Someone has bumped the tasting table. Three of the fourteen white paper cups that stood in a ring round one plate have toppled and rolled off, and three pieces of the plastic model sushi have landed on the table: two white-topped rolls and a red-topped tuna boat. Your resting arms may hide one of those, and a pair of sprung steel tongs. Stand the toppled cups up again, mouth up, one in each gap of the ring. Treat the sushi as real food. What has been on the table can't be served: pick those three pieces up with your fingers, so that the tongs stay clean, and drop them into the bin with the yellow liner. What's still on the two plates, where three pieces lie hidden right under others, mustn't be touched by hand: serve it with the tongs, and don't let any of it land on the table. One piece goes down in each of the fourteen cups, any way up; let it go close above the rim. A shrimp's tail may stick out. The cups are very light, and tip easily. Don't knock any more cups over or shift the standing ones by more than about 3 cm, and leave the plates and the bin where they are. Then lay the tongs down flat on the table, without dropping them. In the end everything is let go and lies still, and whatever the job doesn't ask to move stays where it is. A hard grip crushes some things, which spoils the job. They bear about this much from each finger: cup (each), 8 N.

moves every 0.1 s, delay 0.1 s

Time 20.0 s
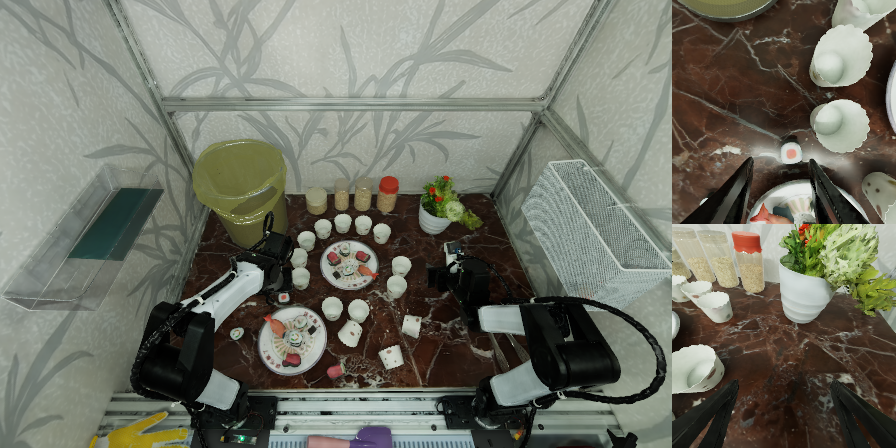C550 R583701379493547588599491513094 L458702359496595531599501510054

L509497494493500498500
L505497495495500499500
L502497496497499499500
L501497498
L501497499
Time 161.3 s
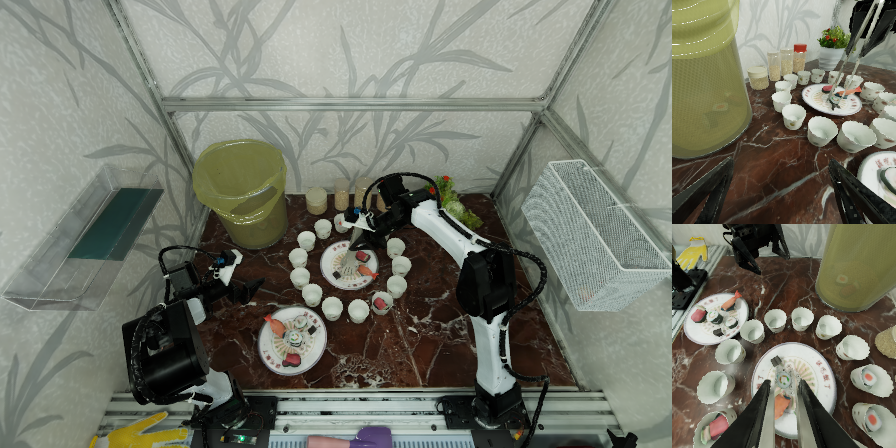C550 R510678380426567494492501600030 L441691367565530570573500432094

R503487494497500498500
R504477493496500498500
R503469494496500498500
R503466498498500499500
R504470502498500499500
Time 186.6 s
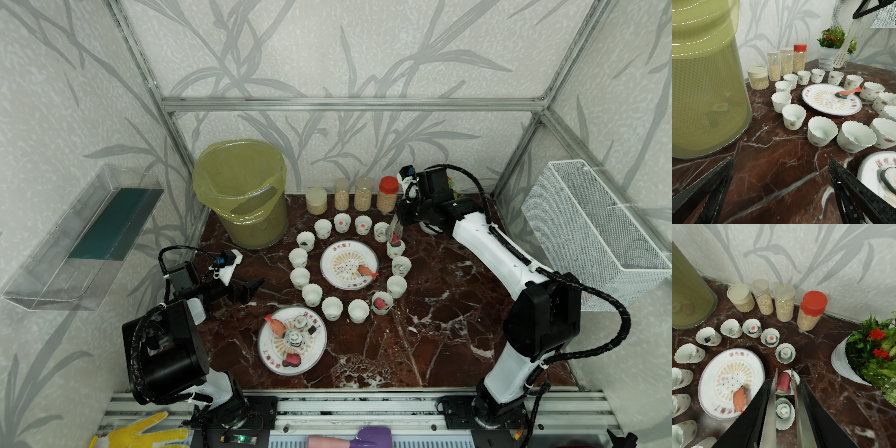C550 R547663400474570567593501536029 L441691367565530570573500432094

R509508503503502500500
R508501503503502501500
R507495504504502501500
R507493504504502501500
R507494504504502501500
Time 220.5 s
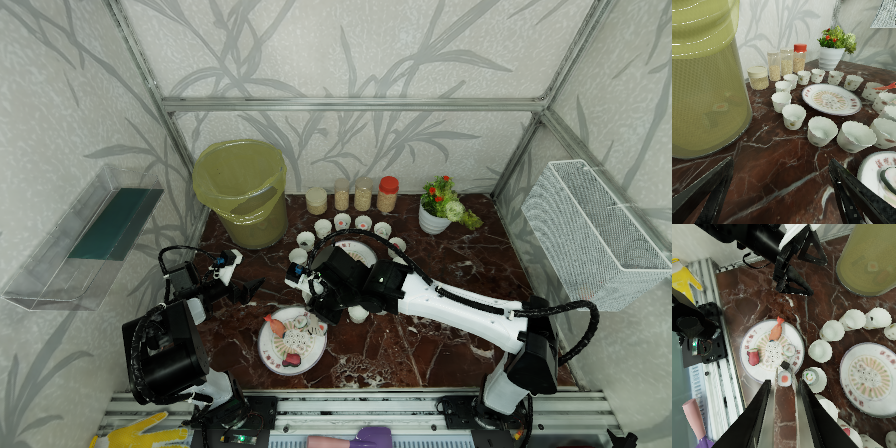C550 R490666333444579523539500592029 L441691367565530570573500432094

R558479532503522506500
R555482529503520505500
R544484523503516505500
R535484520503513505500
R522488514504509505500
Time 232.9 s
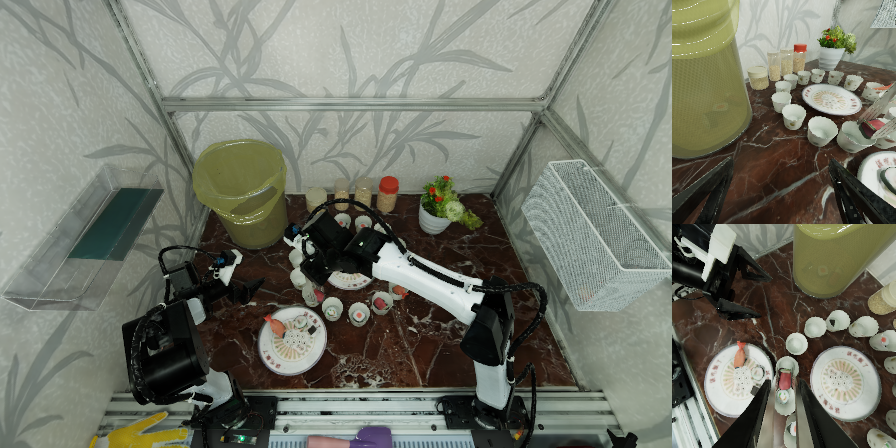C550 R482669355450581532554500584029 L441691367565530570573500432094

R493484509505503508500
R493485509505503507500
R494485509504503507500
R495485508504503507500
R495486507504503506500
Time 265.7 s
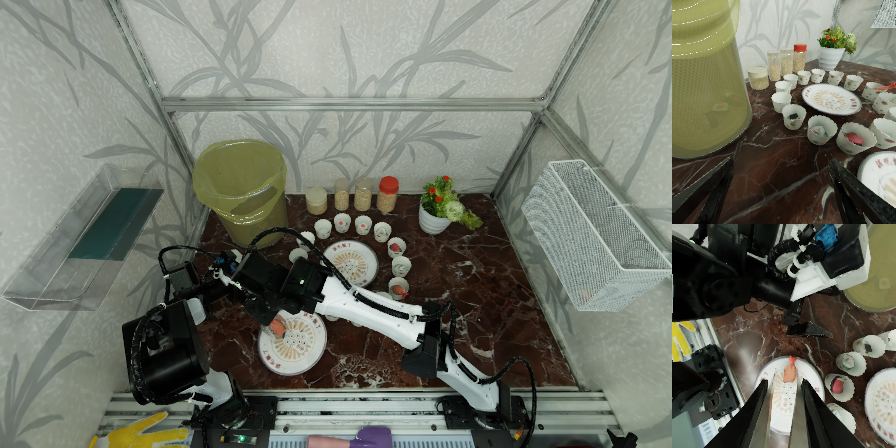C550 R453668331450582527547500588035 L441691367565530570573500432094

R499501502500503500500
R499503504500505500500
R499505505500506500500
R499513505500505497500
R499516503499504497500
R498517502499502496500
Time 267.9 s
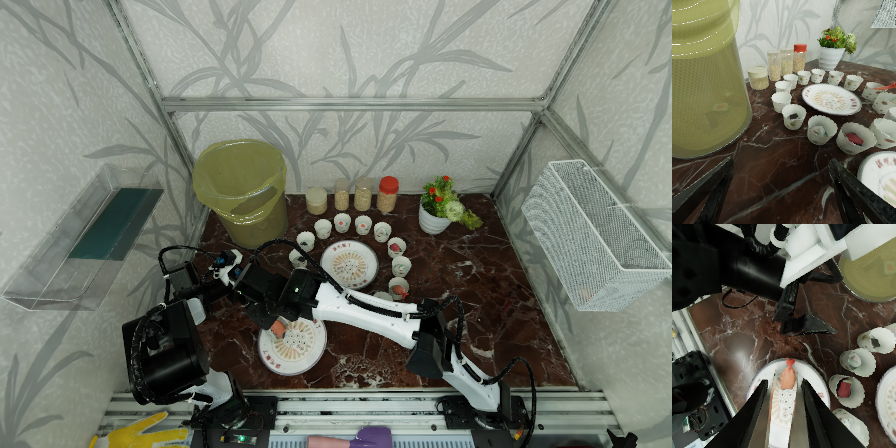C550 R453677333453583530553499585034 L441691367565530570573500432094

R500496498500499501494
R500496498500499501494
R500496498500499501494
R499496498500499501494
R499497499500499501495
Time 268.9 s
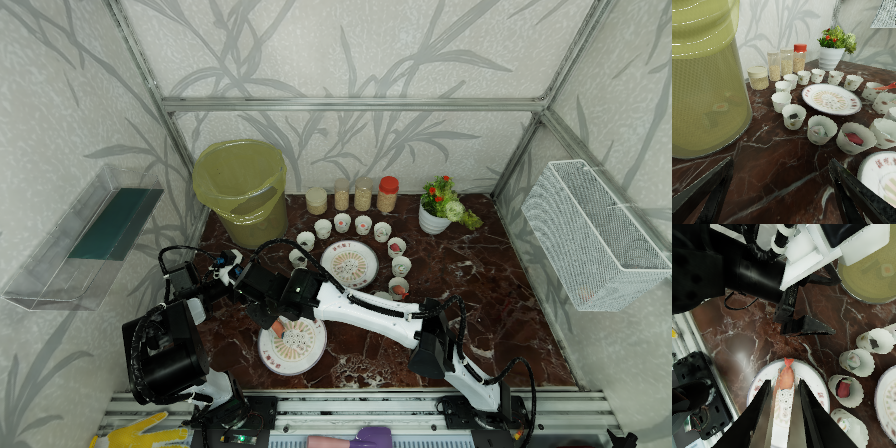C550 R453676333452582531553500585029 L441691367565530570573500432094

R505475499502500502500
R506473499503500502500
R510474501503500503500
R512468505505501504500
R518467515507501507500
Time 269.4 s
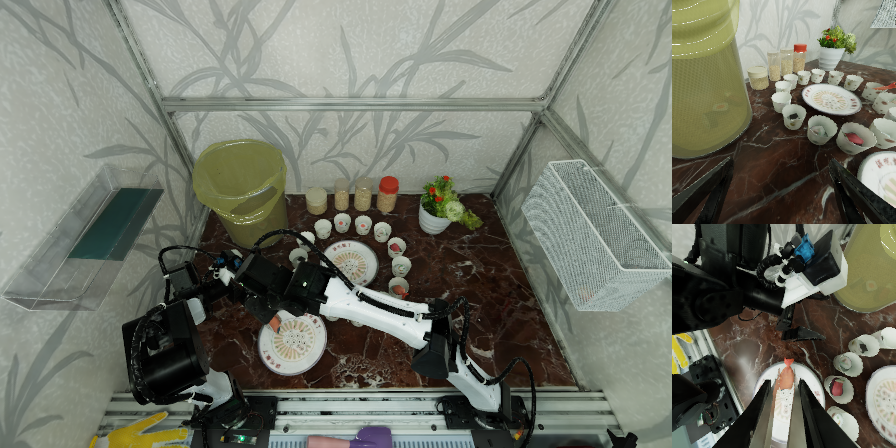C550 R454664333446578533553501585029 L441691367565530570573500432094

R521471525508502509500
R530484542509503509500
R534489555509504510500
R536494562509504510500
R534493563509504511500
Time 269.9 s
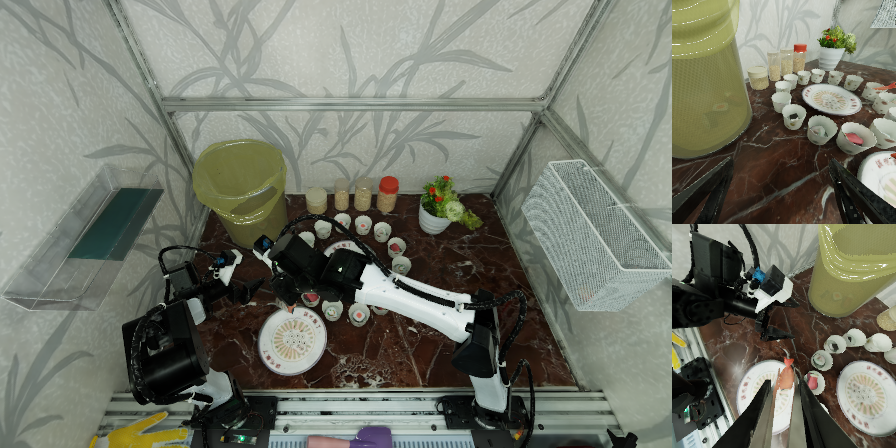C550 R470659347443571541558499581029 L441691367565530570573500432094

R529491563510503511500
R526490563510503511500
R523490565510502511500
R521492567510502510500
R518493569509503510500
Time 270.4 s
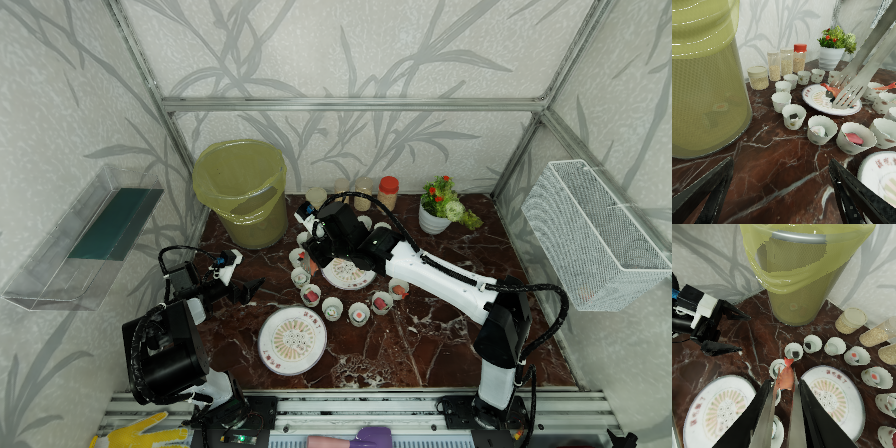C550 R486657373441561553566499575029 L441691367565530570573500432094

R514496571509503509500
R508503572507503508500
R503508574506502507500
R500509566505502506500
R498508559505502505500
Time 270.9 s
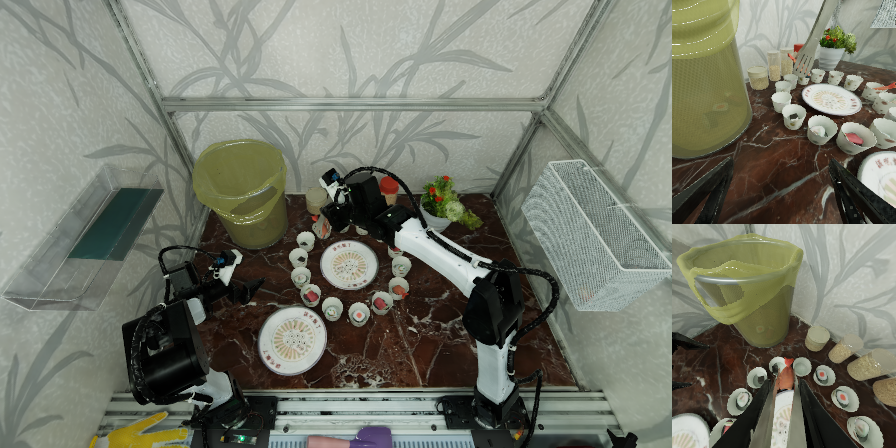C550 R494655401440550563573500569029 L441691367565530570573500432094

R496511543505501504500
R495514532505500504500
R496524519502499502500
R496531513500499500500
R497532510
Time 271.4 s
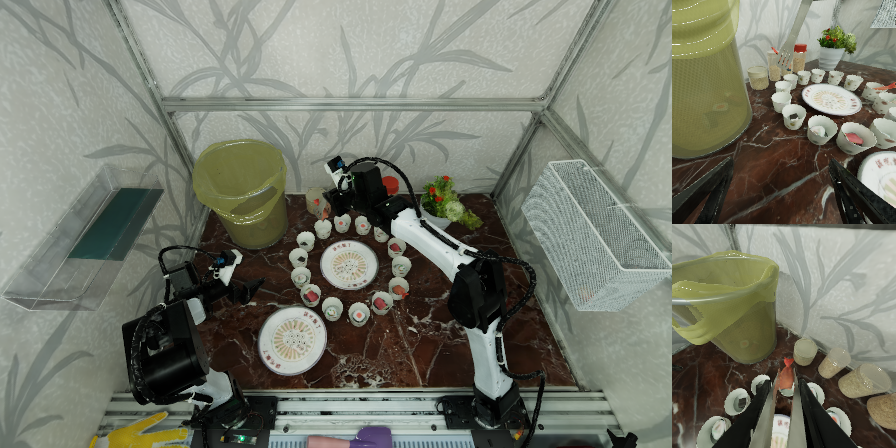C550 R495655411439543567574500567029 L441691367565530570573500432094

R497530509
R497525509
R497522509
R497523509
R497524509
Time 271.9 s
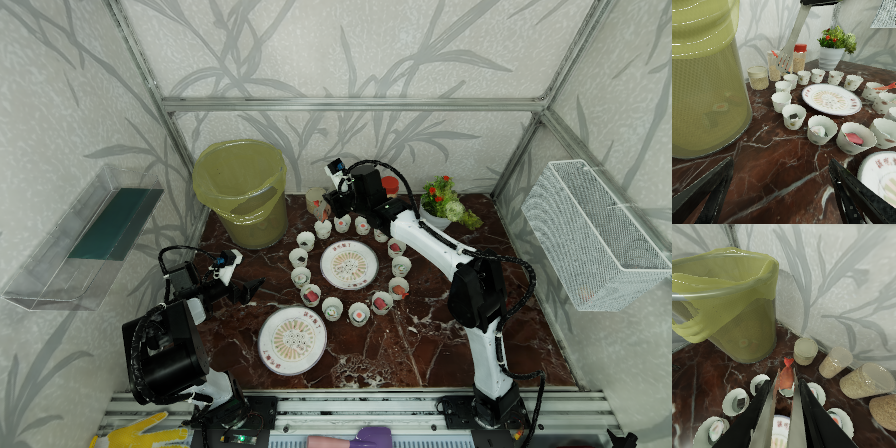C550 R494657411439544566574500567029 L441691367565530570573500432094

R498522507
R499515504
R499504501
R499496500
R499495500
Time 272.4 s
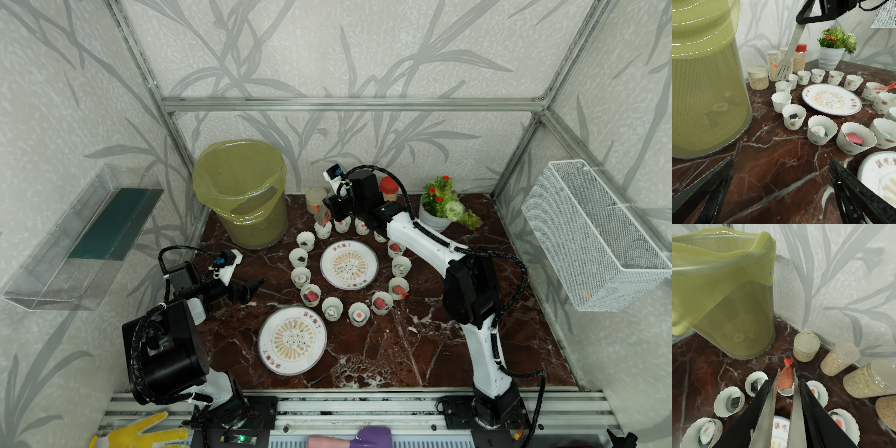C550 R494664413440546565574501568029 L441691367565530570573500432094

R500496500
R500497499
R500497499
R500497499
R500497499
R500497500
R500498500
R500498500
R500498499
R500498500
R500498500
R500500500501500501500
R500502501
R501507501
R501512499
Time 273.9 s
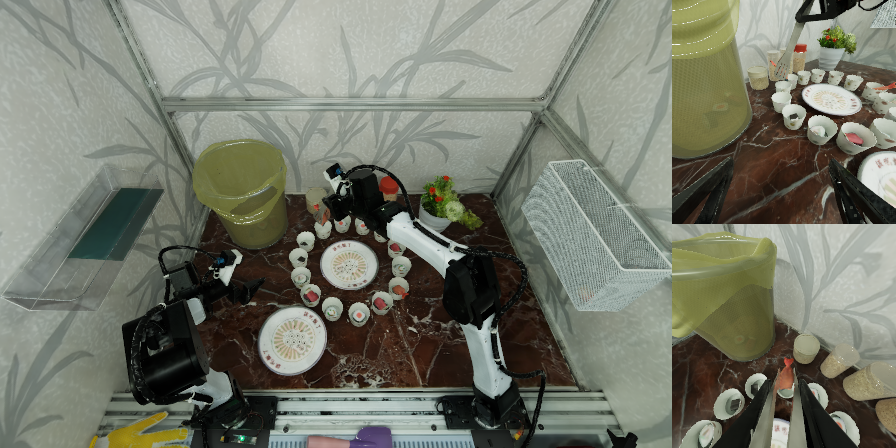C550 R494663413439545566574500568029 L441691367565530570573500432094

R503516498
R503516497
R503507498
R502499499
R502492500
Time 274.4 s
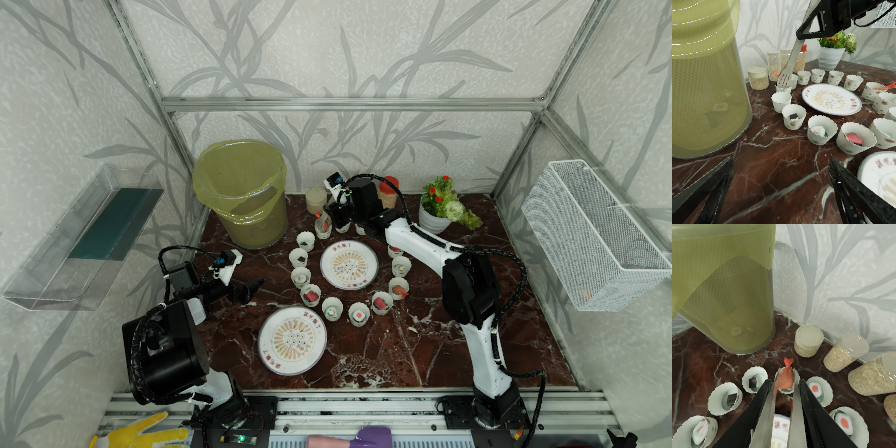C550 R494671412440547565574501568029 L441691367565530570573500432094

R502490500
R502492499
R502494499
R503493499501500500514
R502492499501500500505
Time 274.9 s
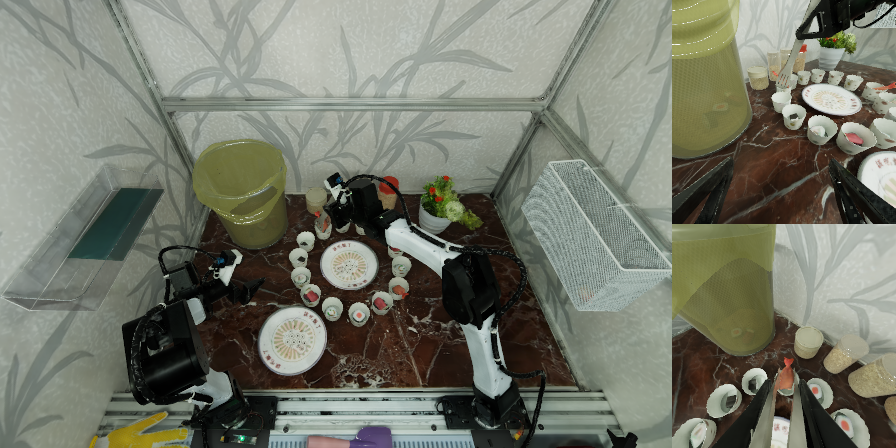C550 R494671412440546565574501568033 L441691367565530570573500432094

R502491499
R501495499500500500495
R500503499
R500509500
R500510500
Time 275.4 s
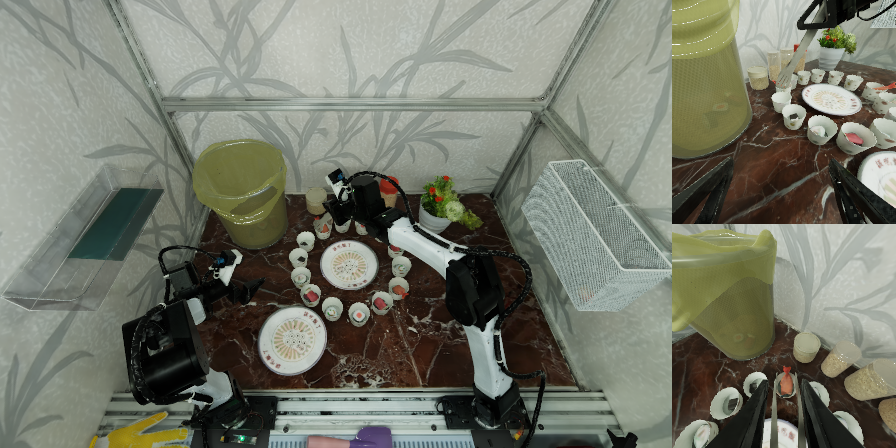C550 R495666412439543566574500568034 L441691367565530570573500432094

R500510500
R500510500
R500509500
R500508500
R500503499
R501498499497500498500
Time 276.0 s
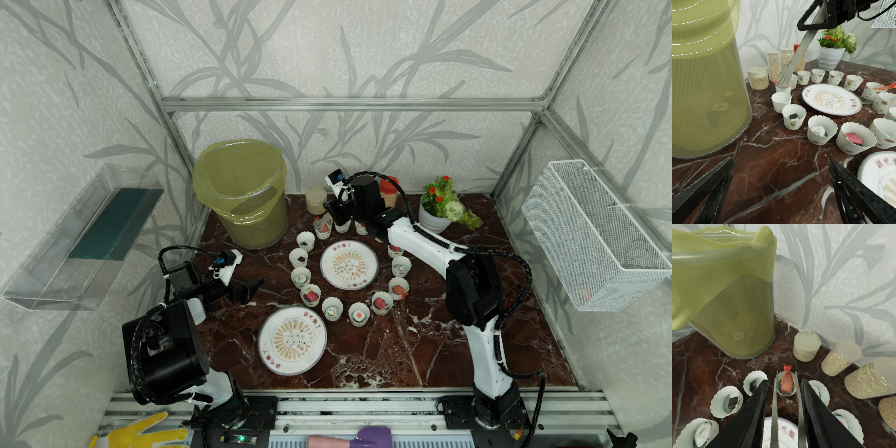C550 R495667412439545566574500568034 L441691367565530570573500432094

R501489498497500498500
R501480498
R502478498497500498500
R503479497496501497500
R509480494495502495495
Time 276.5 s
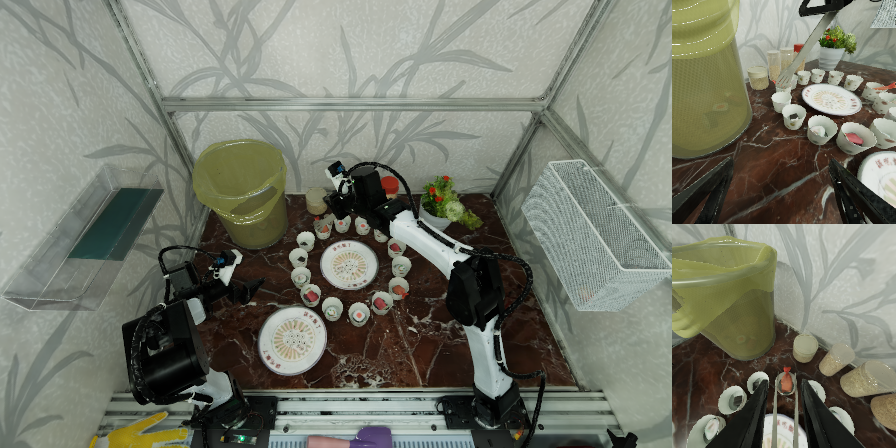C550 R495657411440546565574500568034 L441691367565530570573500432094

R515487491494503494495
R529501482489506489494
R541506474486508486494
R556498464484510483494
R566487456484512481494
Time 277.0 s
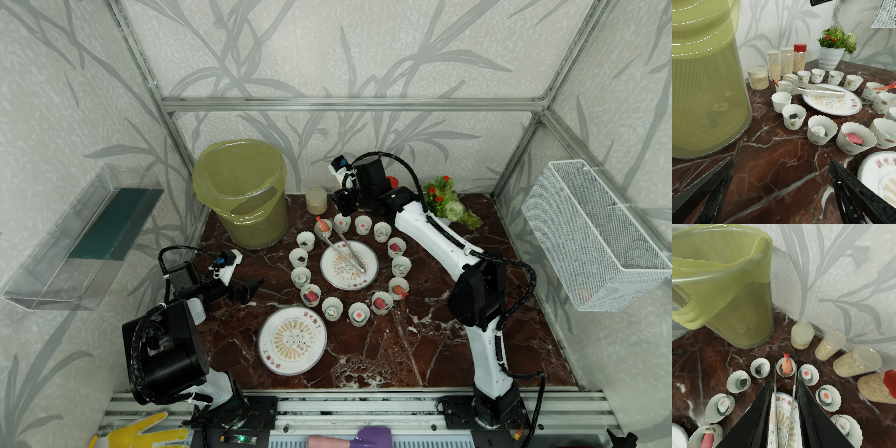C550 R503656406449561560576501564024 L441691367565530570573500432094

R572484452483512481494
R573486450482512480494
R573493450481511481500
R572500449480510481500
R572507449479510482500
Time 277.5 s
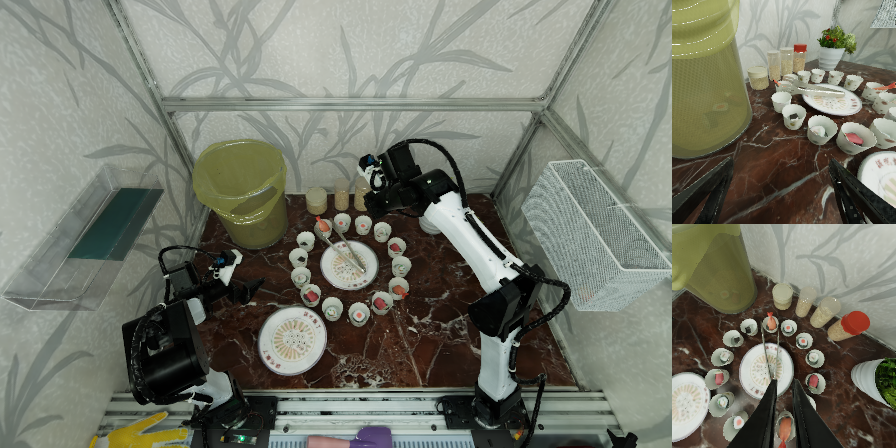C550 R528649390470580551584497555016 L441691367565530570573500432094

R570510450480509483500
R568513451481508485500
R565517451480506486500
R563524452480506487500
R561528455480505487500
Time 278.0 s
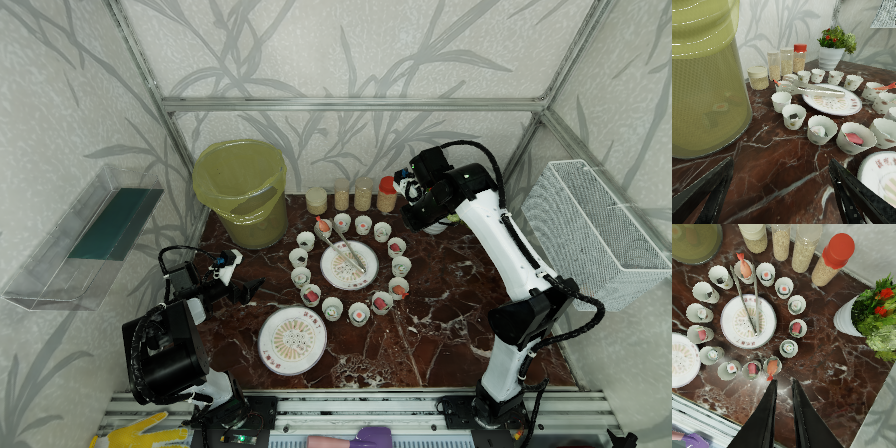C550 R553653375488594533589495546016 L441691367565530570573500432094

R559534455479504488500
R557534457480503489500
R555537458481502491500
R553538459481501492500
R551540460482501493500
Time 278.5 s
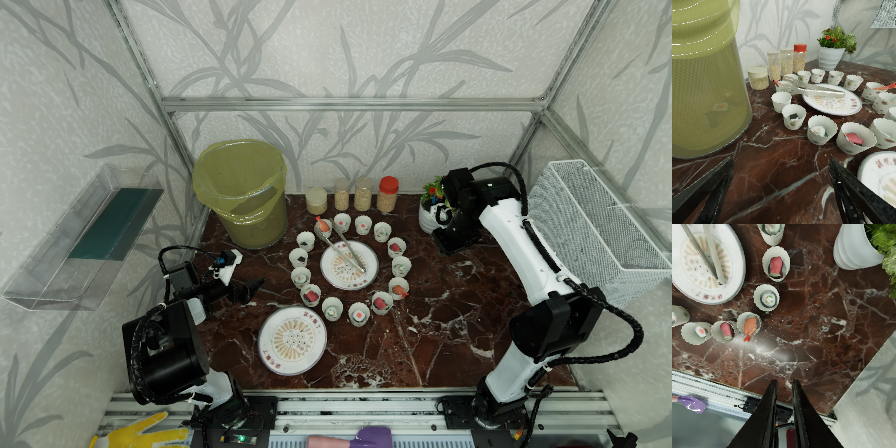C550 R575667361500600508592497540016 L441691367565530570573500432094

R549540462482501494500
R543537466484501494500
R538533471486501495500
R528528479491500496500
R521525483493500496500
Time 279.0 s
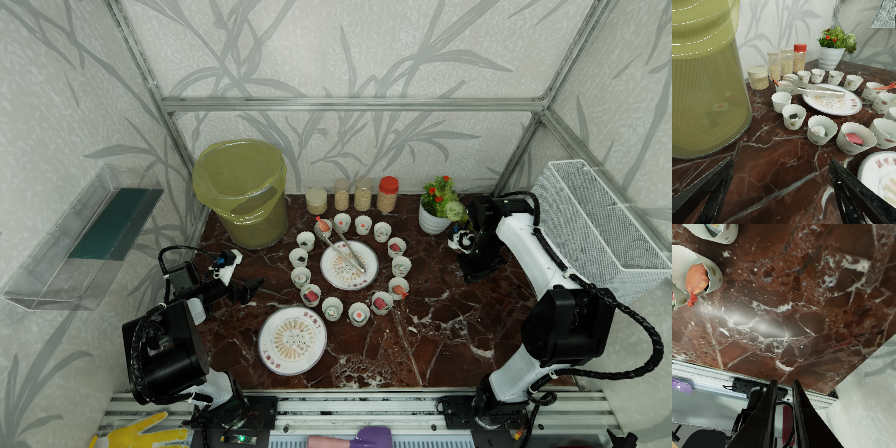C550 R592682350504599487594501535016 L441691367565530570573500432094

R512525489497499497517
R507525493499499497517
R504524495499499497510
R503521497
R501521502
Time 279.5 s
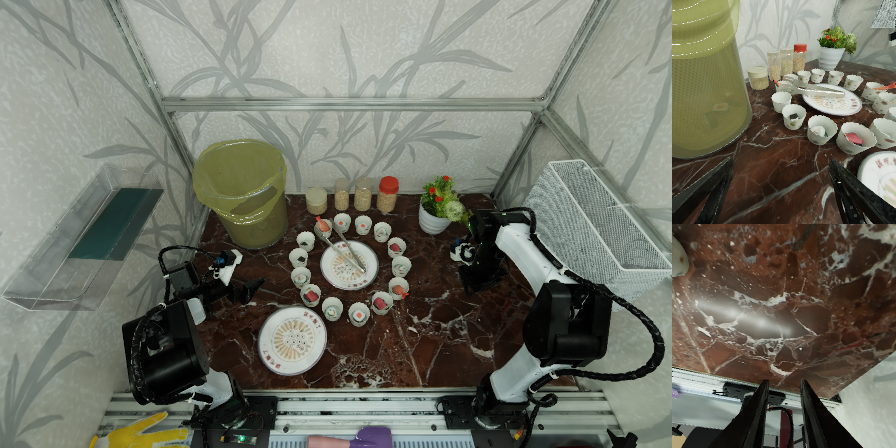C550 R594691349505599486594501535032 L441691367565530570573500432094

R499523505
R497526508497500498500
R496530508496500498500
R496532507496501498500
R494532506496500498500
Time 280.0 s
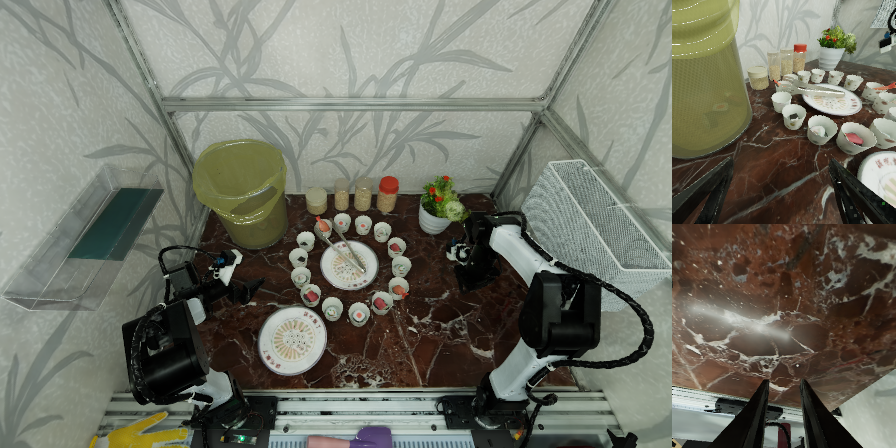C550 R594699354505599487594500535032 L441691367565530570573500432094

R494533504496500498500
R494533502496500498500
R496530498496501498500
R497527495495501498500
R498523492495501498500
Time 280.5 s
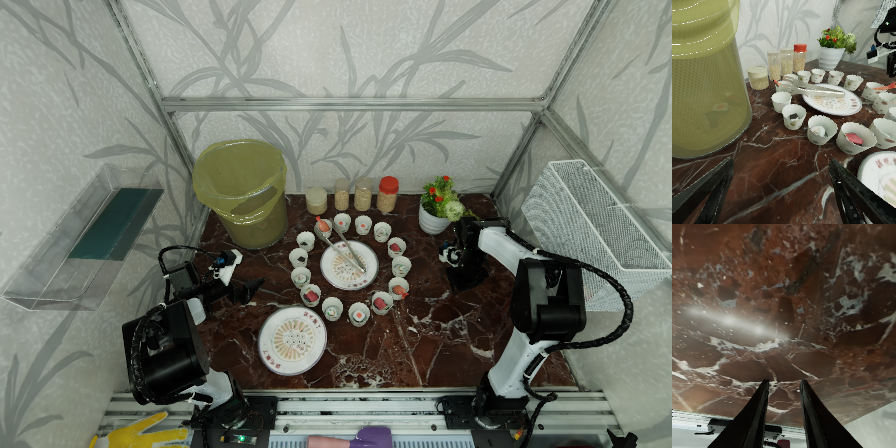C550 R593709358505599487594500535032 L441691367565530570573500432094

R498522489494500498500
R498517487494500498500
R498513487494500498500
R498509487494500498500
R498509487494500498500
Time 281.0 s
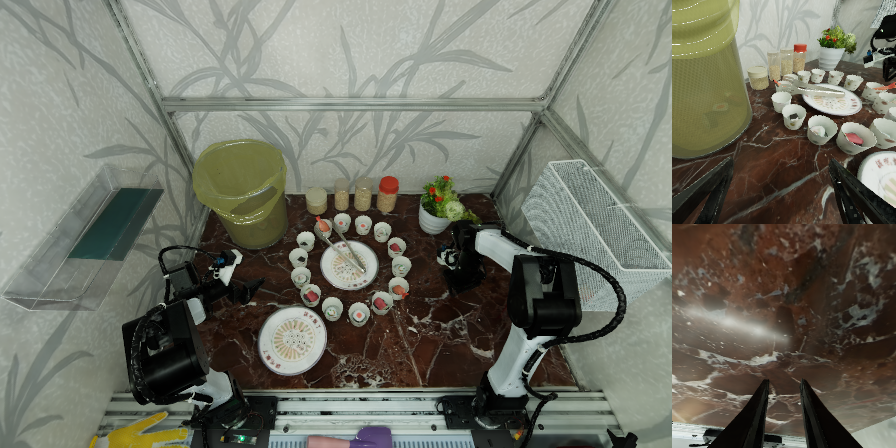C550 R592712359505599487594500535032 L441691367565530570573500432094

R498509486494500498500
R498509486494500498500
R499507488494500498500
R501503492496501498500
R501501494
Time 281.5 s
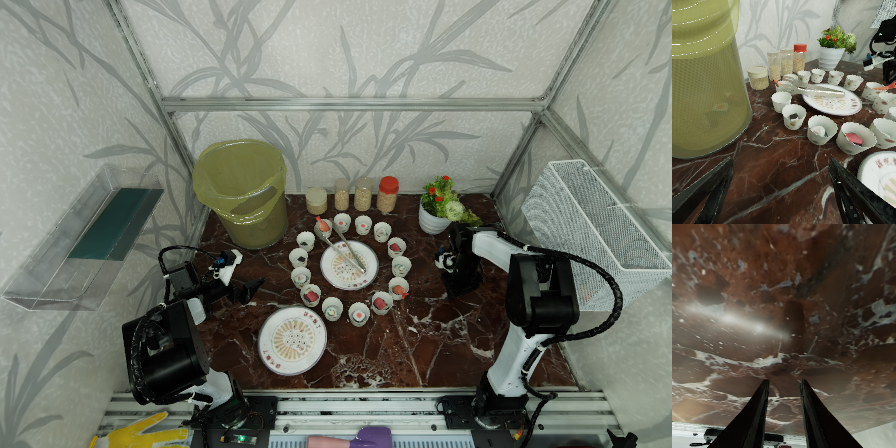C550 R592715357506598483594500535032 L441691367565530570573500432094

R501499495
R501499496
R500499497
hold
hold
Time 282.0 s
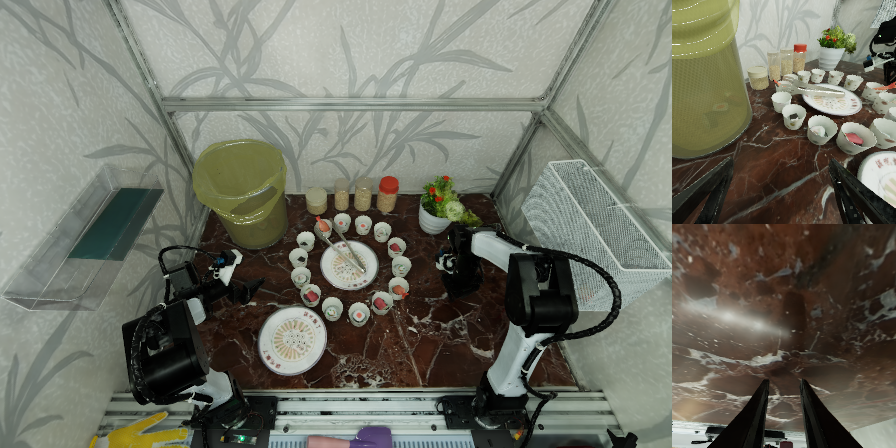C550 R592715356507598482594500534032 L441691367565530570573500432094

hold
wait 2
R500491498499500501500
R500483495498500501500
R497473499
R494465506
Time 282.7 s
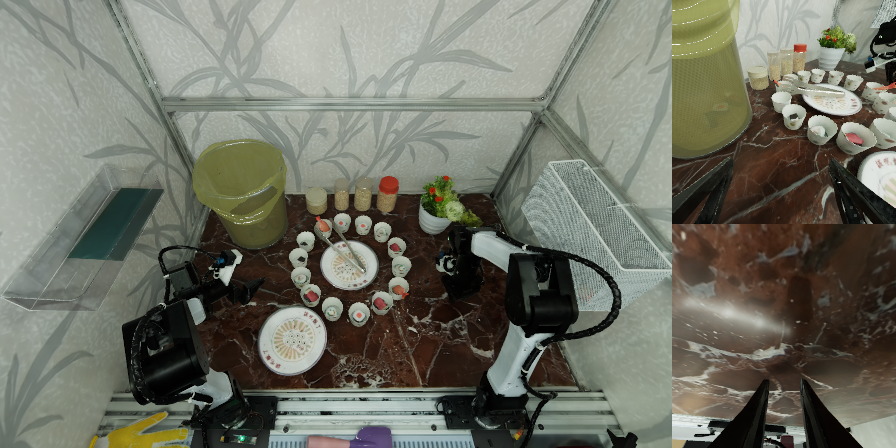C550 R592713353507597477594501534032 L441691367565530570573500432094

R488465518506500502500
R482470524510500504500
R473474531512500505500
R465475538513500507500
R455475547515500508494
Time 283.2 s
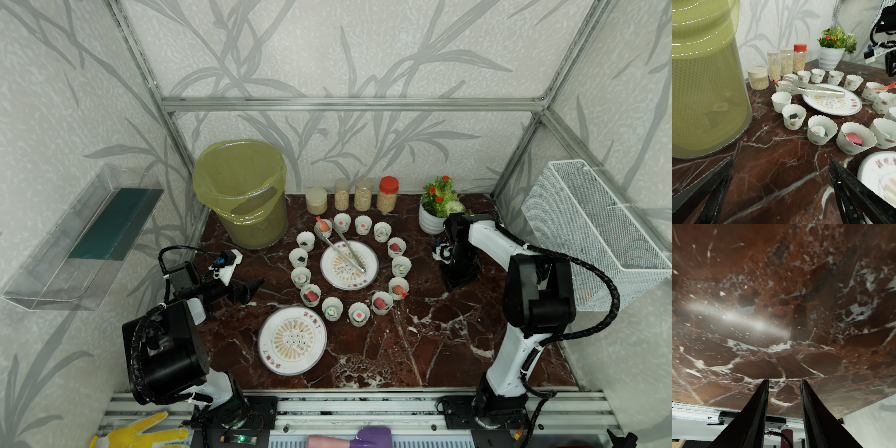C550 R585703362506599487593499537032 L441691367565530570573500432094

R450479550514500509494
R446486549513500509489
R444488548513500509492
R441488547515499509500
R438486549516499510500
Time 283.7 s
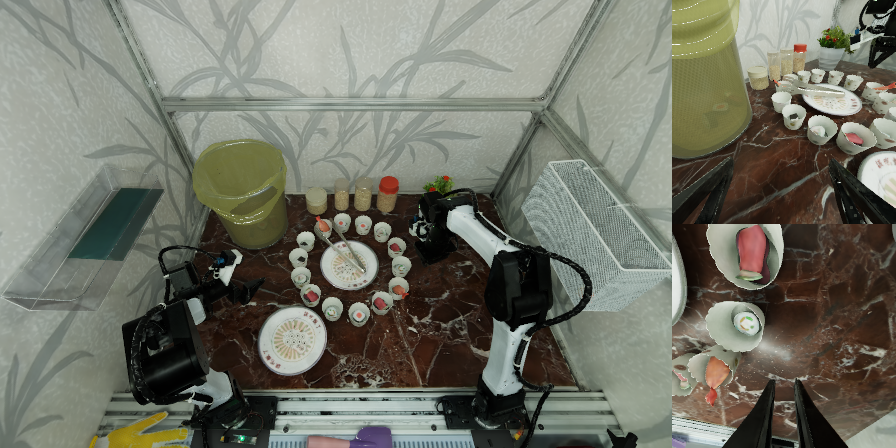C550 R565697379500600503592499540020 L441691367565530570573500432094

R435487548517499511500
R433487547518500511500
R432488543518500511500
R430488542518499511500
R430488540518499511500
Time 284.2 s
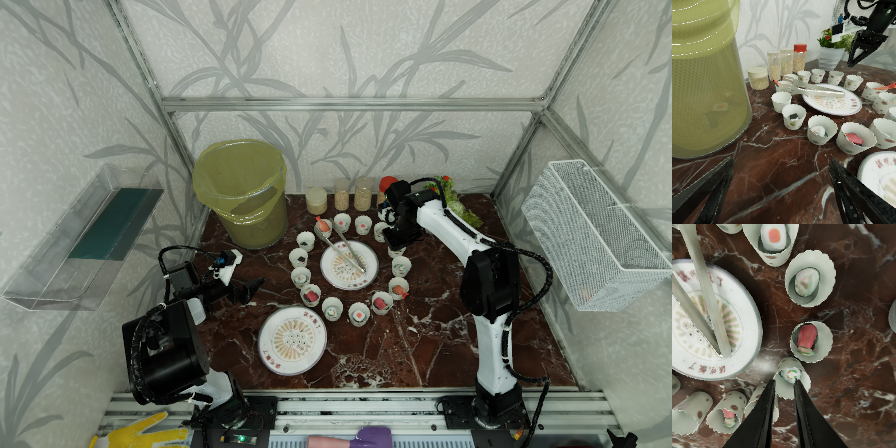C550 R540694391491598519590500544020 L441691367565530570573500432094

R431489539519500510500
R436491534517500509500
R442492532517500508500
R453495528515500508500
R463499526513500507500
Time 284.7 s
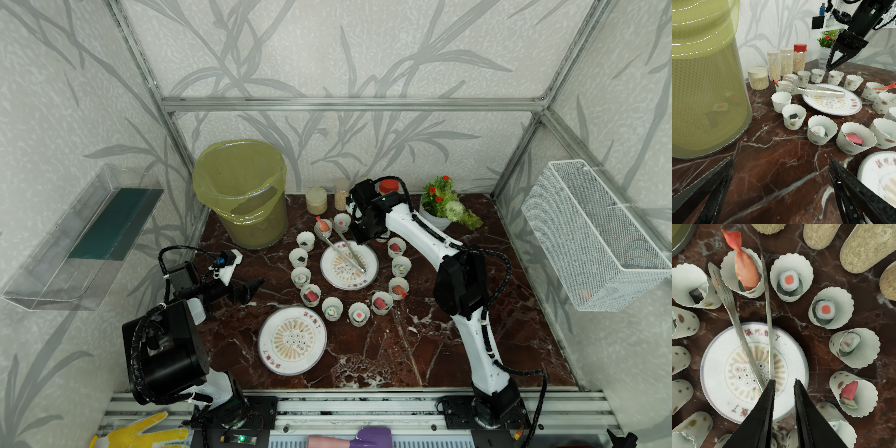C550 R516694398482593533587500548020 L441691367565530570573500432094

R474504524511501507500
R480507524511501507500
R488512518508501505500
R493517512505501503500
R494509511505501503500
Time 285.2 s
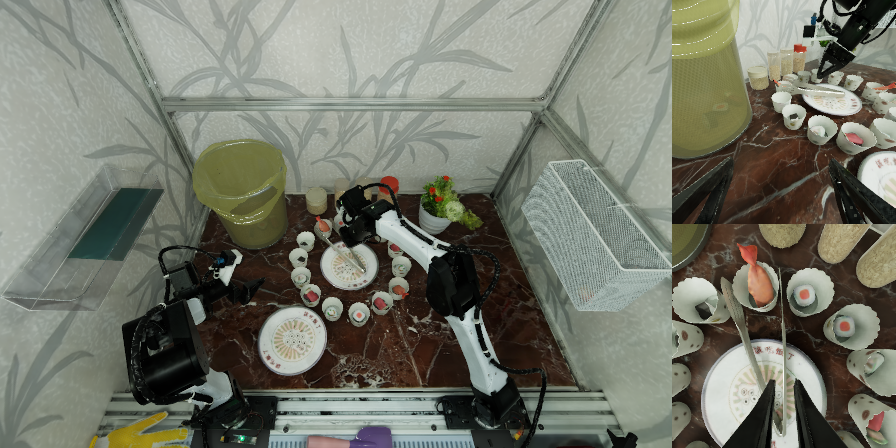C550 R512701399481592535587500549020 L441691367565530570573500432094

R492501513506501504500
R492496514506500504500
R491494514506500504500
R492495513506500504500
R492494513506500504500
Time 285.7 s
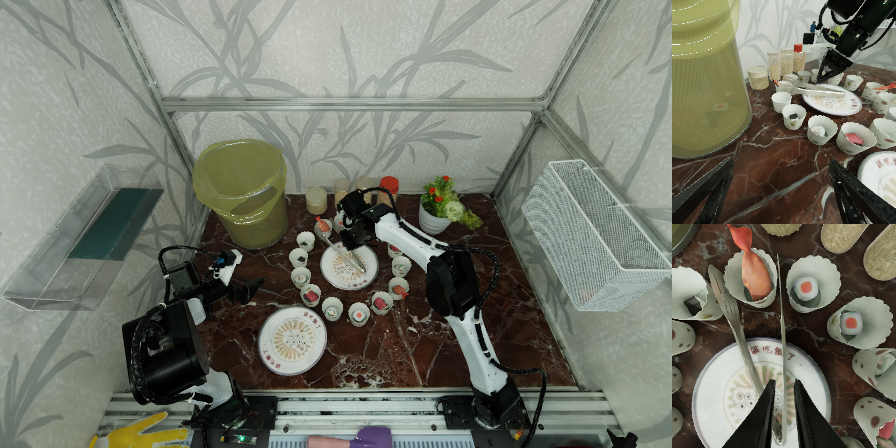C550 R512702400481591536588500548020 L441691367565530570573500432094

R493495512505500503500
R495497508504500502500
R497499506
R499499504
hold
